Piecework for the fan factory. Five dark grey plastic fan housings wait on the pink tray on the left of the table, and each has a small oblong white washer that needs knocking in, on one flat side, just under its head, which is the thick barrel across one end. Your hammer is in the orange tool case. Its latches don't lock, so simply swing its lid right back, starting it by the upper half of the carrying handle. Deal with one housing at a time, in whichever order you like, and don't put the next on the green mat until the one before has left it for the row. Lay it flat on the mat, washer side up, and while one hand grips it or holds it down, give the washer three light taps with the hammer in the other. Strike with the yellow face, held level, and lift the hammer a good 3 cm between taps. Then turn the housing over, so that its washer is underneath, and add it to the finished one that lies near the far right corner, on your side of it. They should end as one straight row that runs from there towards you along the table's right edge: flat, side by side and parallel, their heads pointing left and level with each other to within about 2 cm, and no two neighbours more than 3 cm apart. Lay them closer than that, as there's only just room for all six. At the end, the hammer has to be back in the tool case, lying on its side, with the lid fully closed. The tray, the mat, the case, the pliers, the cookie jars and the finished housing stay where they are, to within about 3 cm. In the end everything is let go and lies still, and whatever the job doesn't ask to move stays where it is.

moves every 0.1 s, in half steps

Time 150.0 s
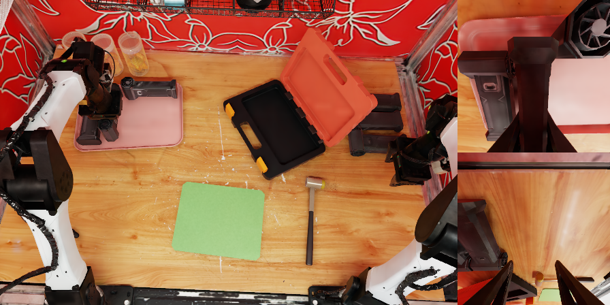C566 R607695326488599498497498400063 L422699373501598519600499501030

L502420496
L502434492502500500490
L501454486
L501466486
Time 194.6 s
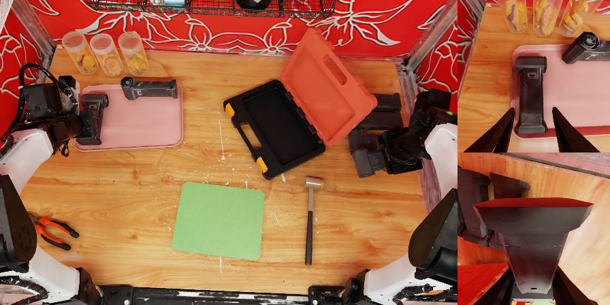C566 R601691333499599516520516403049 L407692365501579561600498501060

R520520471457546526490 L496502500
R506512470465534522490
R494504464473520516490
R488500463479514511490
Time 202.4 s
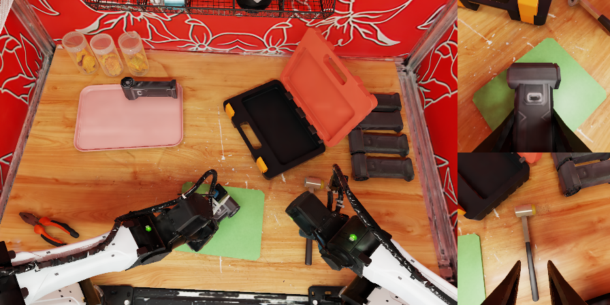C566 R556692296516586549597496475040 L494700300544581538567499425049

R480506505536472494500 L511472519508494492490
R489492517528488498500 L511472517508494494490
R493480526522500503500 L511474515508496494490
R497482522518502503500 L511478511506498494490
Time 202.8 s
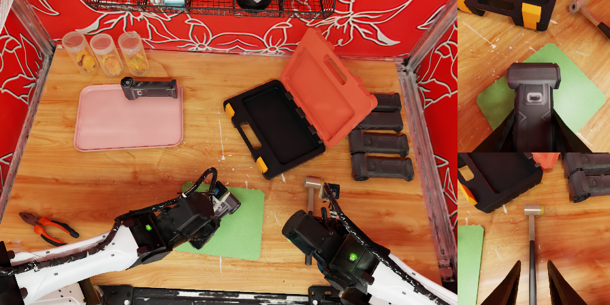C566 R554694295513581557599496485040 L495698301544580541568499427049

R499486518514502503500 L506484506
R499488516512502501500 L502490502
R499492512510502501500 L502492502
R500494506506502502500 L502494502
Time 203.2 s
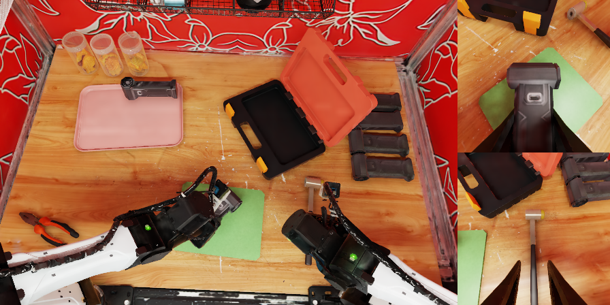C566 R554692297513579561599496484040 L495697302546579542568499427049

R500498504
hold
hold
hold
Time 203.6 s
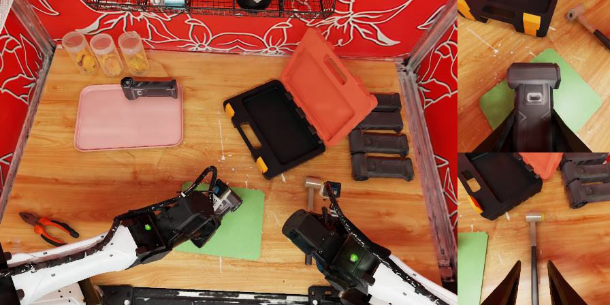C566 R554692297512578562599497483040 L496696302546578542568499427049

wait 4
R498510504500498500500 L500508500
R494516508502496502500 L502516500
R495538518 L502532500
R491552527502494506500 L500550500
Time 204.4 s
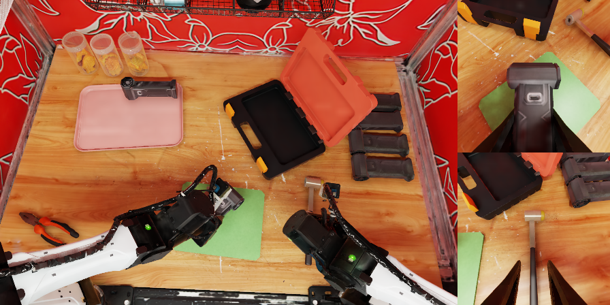C566 R555696298513577562599497483040 L497696303548577543568499427049

R491562527502494506500 L494564494496500504490
R485562525502492508500 L487568491494500508490
R477542521504492508500 L487554491494500506490
R477528517505494510500 L492540492
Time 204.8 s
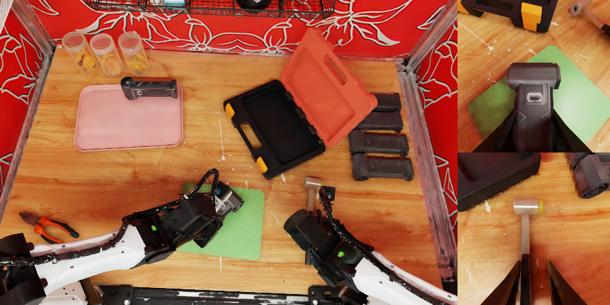C566 R557708299516578560598493484040 L497702303547578543569499427049

R477510515505494510500 L489532491496500504519
R481504511503496510500 L487530491496500506519
R484500507500496508500 L485532489494500506518
R488502503498496506500 L481536487492500508500
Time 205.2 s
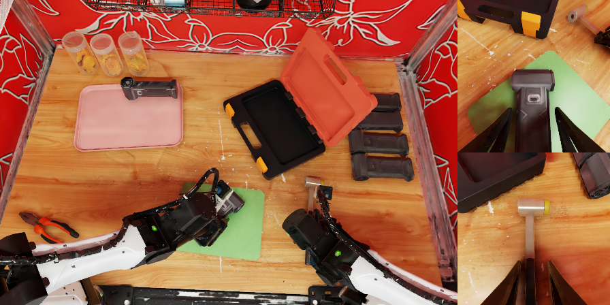C566 R556708301513577562599495484040 L498701304549575544569498427067

R490502501498496504500 L475536481494500508517
R492502500 L473532477496500508517
R492502500 L466518472502500502509
R496502500 L468496470508498494500
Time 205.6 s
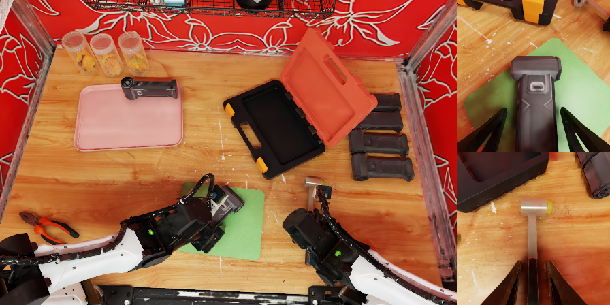C566 R555709301512578562599497486040 L494705301547577544569499427084

L462488462515498485500
L462486458519498481500
L460500458519498483500
L464504466517498483500
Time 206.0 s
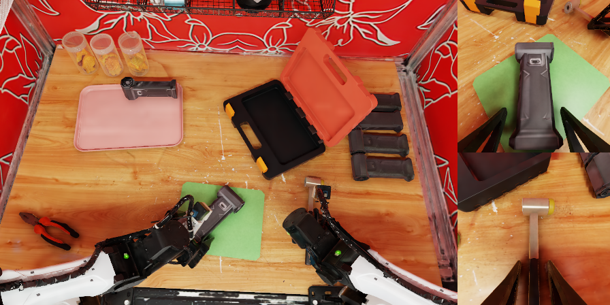C566 R554709301511578561599497486040 L487704293553569549568500427084

L475504477513498487500
L483504485510498491500
L494498494506498494500
L496500498
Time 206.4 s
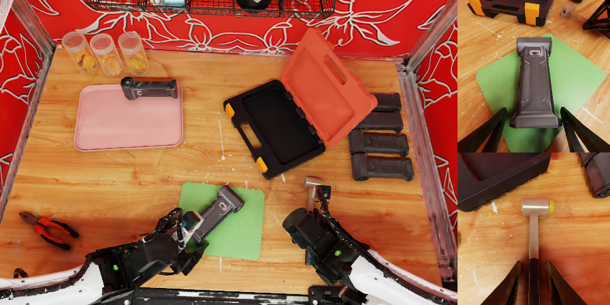C566 R554709301511578561599497486040 L484704291556564552568500427084

L496502498
L494504496
L494506496
L494506496
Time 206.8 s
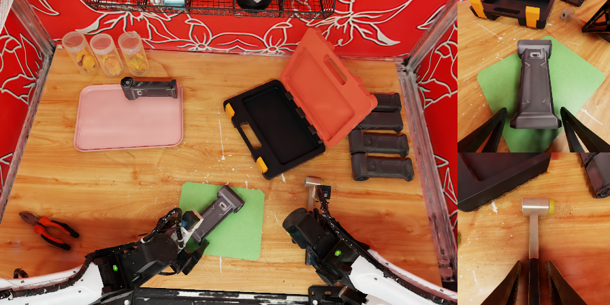C566 R554709301511578561599497486040 L484704291557563553568499427084

L494506496
L496504496
hold
hold
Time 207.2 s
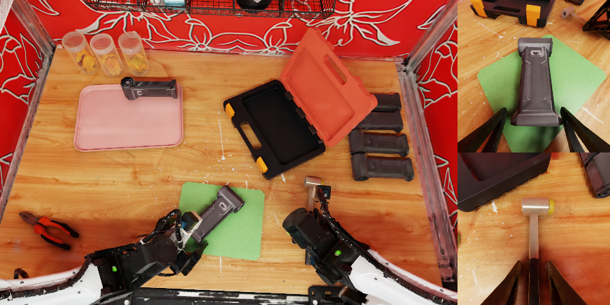C566 R554709301511578561599497486040 L484704291557563553569500427084

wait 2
L502502500
L504502502
L510502503
L514502505500498500500
L518496507
L523488511
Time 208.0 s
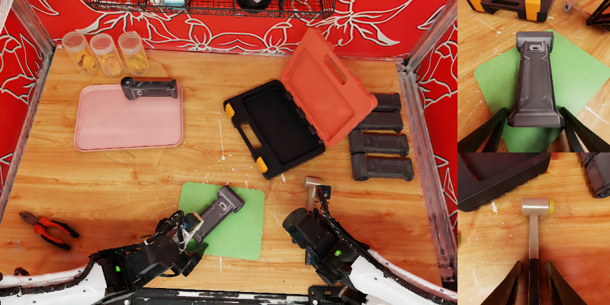C566 R554709301511578561599497486040 L484706290555565552569501427084

L519486509
L516486507
L514488507
L514488507
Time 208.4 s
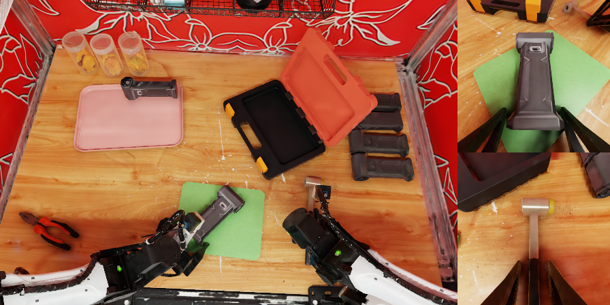C566 R554709301511578561599497486040 L484706291555565553569500428084

L514488507
L514488505
L510490503
L504496502
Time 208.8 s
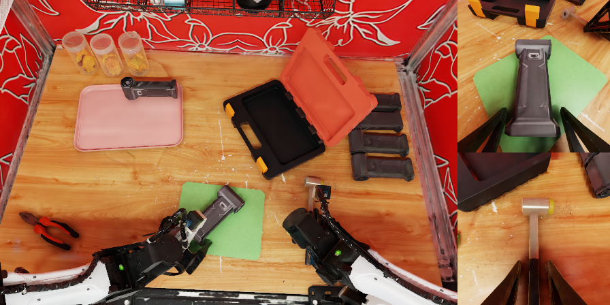C566 R554709301511578561599497486040 L486705291556563553569500428084

hold
hold
hold
R500500500500500500460 L498502500500500502460
R500500500500500500460 L500500500500500502460
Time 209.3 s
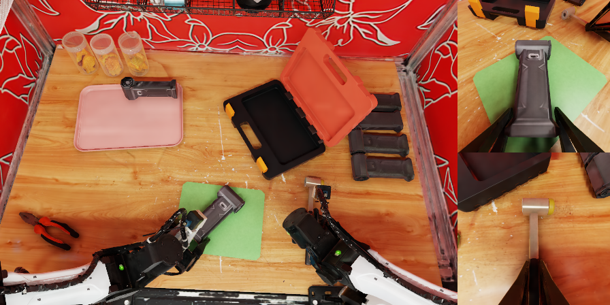C566 R554709301511578561599497486015 L486704292556563553569500428064

R500500500500500500482 L500500500500500502460
R500500500500500500489 L500500500500500502460
R500500500500500500489 L500500500500500502460
R500500500500500500489 L498502500500500502460
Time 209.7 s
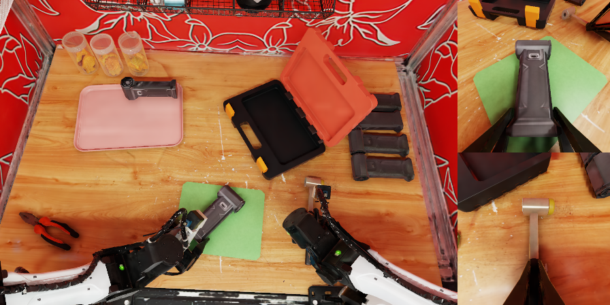C566 R554709301511578561599497486012 L486704292556563553569500428062

hold
R500500498
R502494496
R504488496498500498490
R500462494496500500490 L498502500498500502490
R492436496494500506490 L498504498
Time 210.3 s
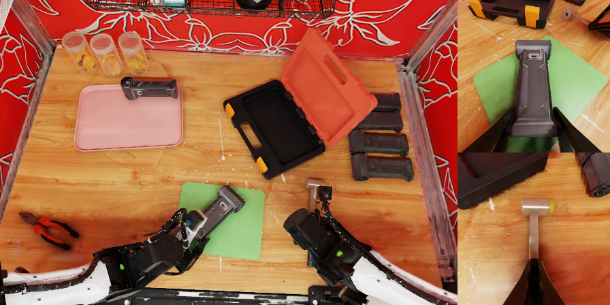C566 R555708300512579560599495486012 L486704292556563553569500428062

R460408504493498524490 L498506498496500504490
R433390514492498544490 L498510498494500506490
R401396516488496567490 L496510498492500506490
R381406513483494583490 L496512496492500506490
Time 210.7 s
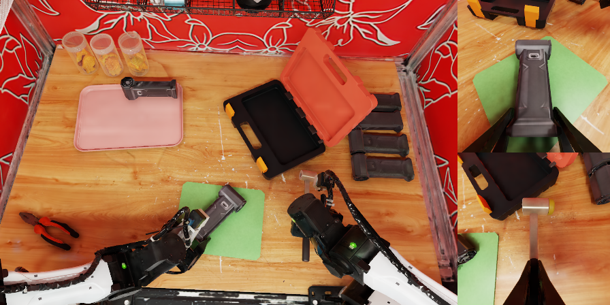C566 R547694301496583555598513487012 L487704292555565553569500428062

R364414508479486593490 L494512494494502504490
R354410508478482601490 L494512494494502504490
R350400508482474605490 L494512494494502504490
R348386511488470611490 L494512494494502504490
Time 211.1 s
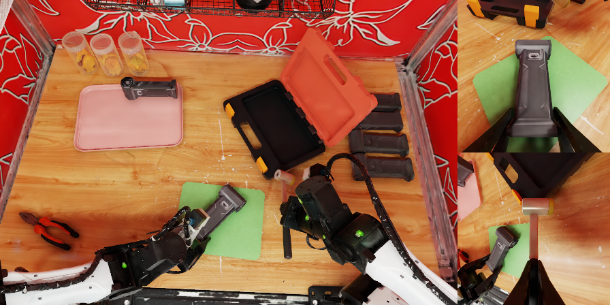C566 R533688301461583541586548484012 L487704292555565553569500428062

R356376506494462612490 L494512494494502504490
R366372502498456612490 L494512492496502504490
R385386486502446608490 L494512492
R404400467504440602490 L494512494
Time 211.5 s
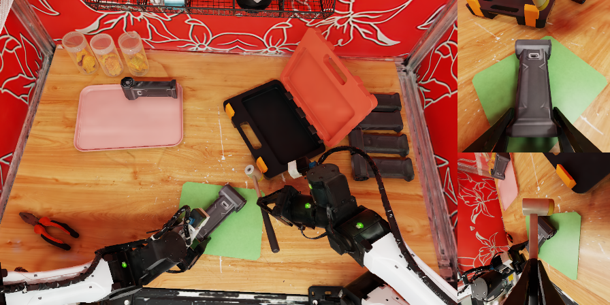C566 R521681302428563530562577485012 L487704292555565552569500428062

R429416454509436594490 L494512494
R445420447515434587490 L494510494
R465430448522436577490 L492510494
R477438445526438569490 L494510496
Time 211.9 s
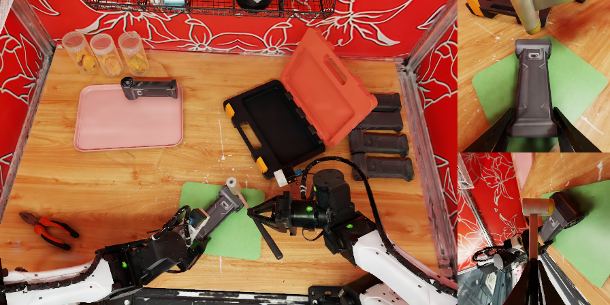C566 R515683296406533508532594485012 L487704292555565552569500428062

R487444453527446557490 L494510496
R492452456527454547490 L494510496
R494446468528464534490 L494508496
R495444476528472526490 L494508496
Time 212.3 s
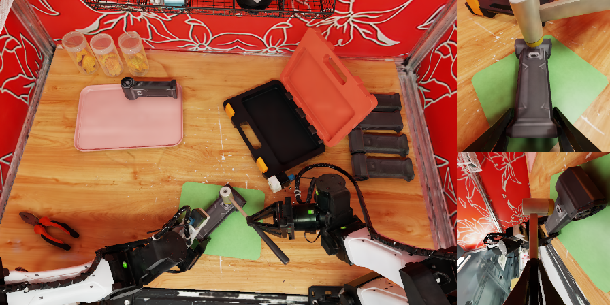C566 R515684292402519495519598489012 L487704292555565552569500428062

R495444482527478523490 L494508496
R495452484523482519490 L494508496
R495458486521484517490 L494506496
R497464486517484515490 L494506498
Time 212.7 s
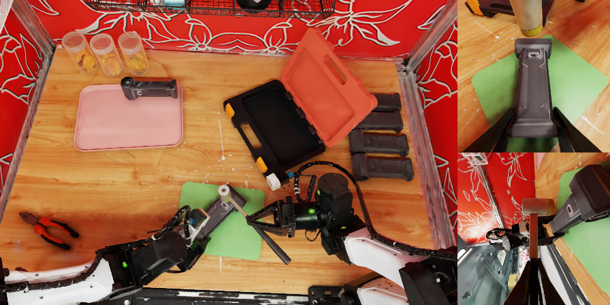C566 R514681292401515494516599494012 L487705292555566552569500428062

R497470486515486511490 L494506498
R499478488510488507490 L494504498
R500486492506494506490 L496504498
R500488498506496504490 L496504498
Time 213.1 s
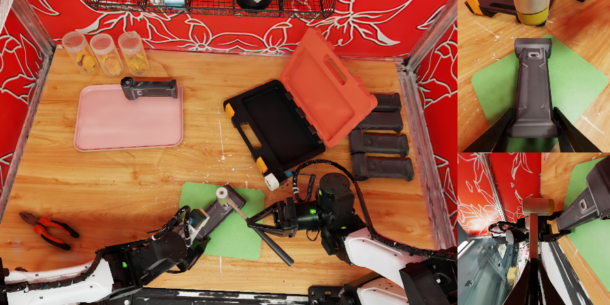C566 R514678290401511488511599499012 L487705292555566552569500428062

R498492502 L496504498
L496504498
R498498504 L496504498
R498500504 L496504498
R498500504 L496504498
R498500504 L496504498
R498500504 L496502498
R498500504 L496502498
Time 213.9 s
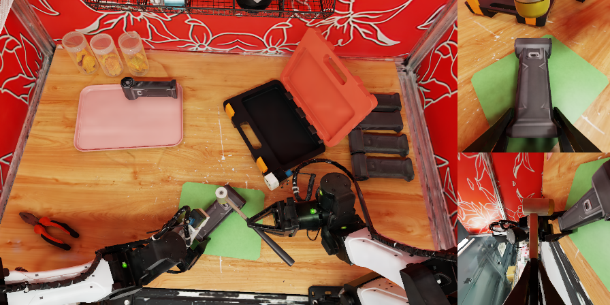C566 R514677289401510488510600500012 L487705292555566552569500428062

R500500504 L496504498
R500502504 L498504498
hold
L498504500
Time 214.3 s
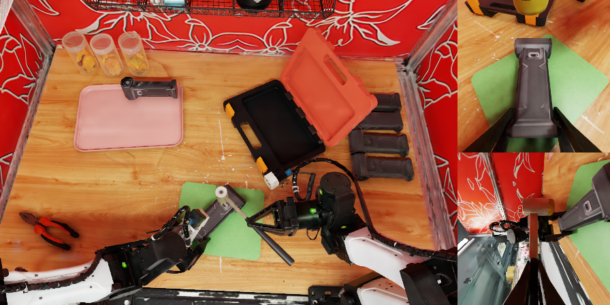C566 R514677290401510488510600501012 L487705292555566552569500428062

R500534502506502502490 L496504500
R500566502514500503490 L498504498
R502600496508500502490
R505610488502500500490
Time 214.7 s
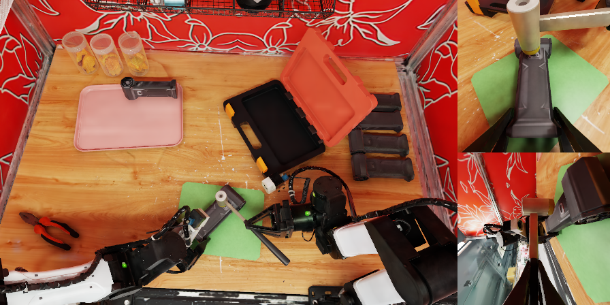C566 R514690290401511487511599499012 L487705292555566552569500428062

R505530488504500502490 L498502500
R505466490496502498490 L496504500
R505422490490506497490 L498504500
R503406488494502498490
